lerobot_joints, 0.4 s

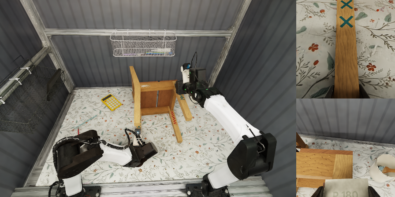R joints 13 88 82 -24 3 1, 458 -208 302, 85 15 -50, 17 -98 0, 54. L joints -66 107 47 -5 -45 -56, 252 29 21, 77 1 -64, 1 -100 0, 28. Camera -121 -5 805, 68 -3 -73, -2 -100 2
{"right_j1.pos": 13.1, "right_j2.pos": 87.6, "right_j3.pos": 81.6, "right_j4.pos": -23.8, "right_j5.pos": 2.9, "right_j6.pos": 0.9, "right_grip.pos": 58, "left_j1.pos": -66.1, "left_j2.pos": 106.9, "left_j3.pos": 47.1, "left_j4.pos": -4.9, "left_j5.pos": -45.4, "left_j6.pos": -56.1, "left_grip.pos": 30}

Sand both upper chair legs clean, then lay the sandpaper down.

{"right_j1.pos": 13.2, "right_j2.pos": 89.0, "right_j3.pos": 81.3, "right_j4.pos": -22.9, "right_j5.pos": 1.2, "right_j6.pos": 0.4, "right_grip.pos": 53, "left_j1.pos": -66.1, "left_j2.pos": 106.9, "left_j3.pos": 47.1, "left_j4.pos": -4.9, "left_j5.pos": -45.4, "left_j6.pos": -56.1, "left_grip.pos": 20}
